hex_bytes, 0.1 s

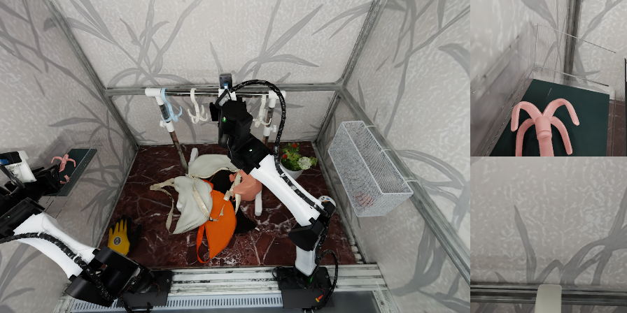R -27 326 537, -3 -16 99, 100 -2 3, 12. L -604 489 364, -27 25 93, 96 -1 28, 34. Camera 897, -1 76 65, 100 1 0

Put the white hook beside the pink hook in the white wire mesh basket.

800800800800800800FFF800800800800800800A20
